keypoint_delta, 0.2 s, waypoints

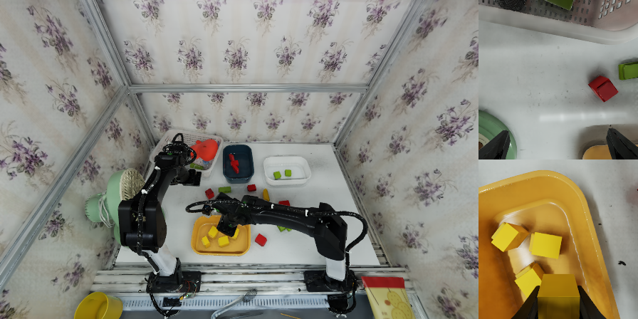R -58 796 311, -37 92 13, 31 -1 95, 31. L -227 749 489, 1 97 26, 100 0 -4, 89. Camera 889, 1 77 64, 100 -1 0

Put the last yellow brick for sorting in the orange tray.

R502524500506499533487499474 L500500500500500500500500500
